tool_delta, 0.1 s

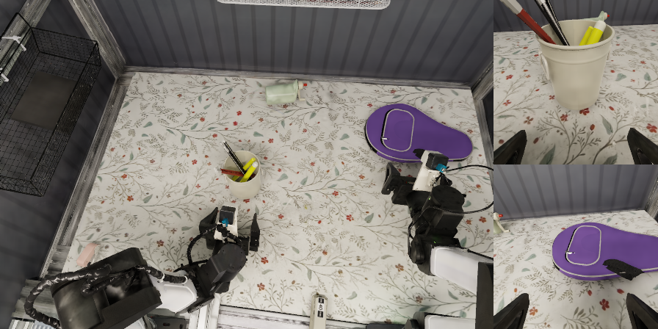R 348 769 361, 8 34 94, 99 10 -12, 94. L -85 812 269, 16 34 93, 98 2 -18, 94. Camera 873, -6 89 45, 100 7 0

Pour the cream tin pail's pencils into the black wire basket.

L505503506500503498500
